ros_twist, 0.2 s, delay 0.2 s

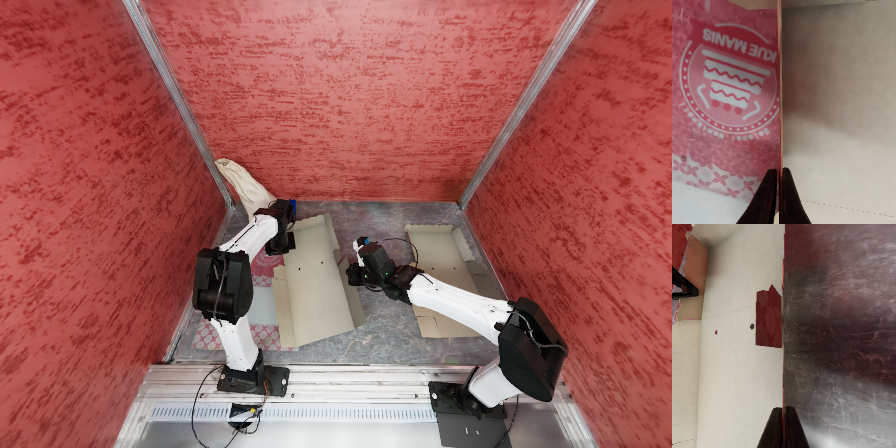R 310 43 119, 43 54 -72, 31 -84 -44, 2. L 393 300 80, 15 13 -98, 32 -94 -7, 2. Camera -43 67 800, 63 4 -77, 8 -100 1

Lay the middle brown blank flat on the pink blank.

right_twist: {linear: {x: -0.025, y: 0.106, z: 0.007}, angular: {x: 0.03, y: 0.00, z: -0.12}}
right_gripper: {position: 0.000}
left_twist: {linear: {x: 0.000, y: 0.092, z: 0.001}, angular: {x: -0.08, y: -0.01, z: -0.13}}
left_gripper: {position: 0.000}
